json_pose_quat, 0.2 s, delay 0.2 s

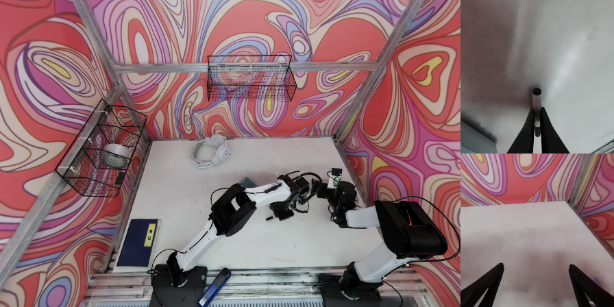R 408 -297 76, 92 1 -40, -1 -100 -5, 93. L 258 -81 18, 0 -2 -100, -92 -39 1, 10. Camera -106 99 869, 64 5 -77, 6 -100 -1
{"right": {"position": [0.408, -0.297, 0.076], "rotation": [0.016, -0.836, 0.018, -0.548], "gripper": 0.093}, "left": {"position": [0.258, -0.081, 0.018], "rotation": [0.007, 0.835, -0.550, 0.005], "gripper": 0.010}}

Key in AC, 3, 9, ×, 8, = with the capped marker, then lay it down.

{"right": {"position": [0.409, -0.297, 0.076]}, "left": {"position": [0.261, -0.083, 0.069], "rotation": [0.043, 0.831, -0.550, 0.065], "gripper": 0.000}}
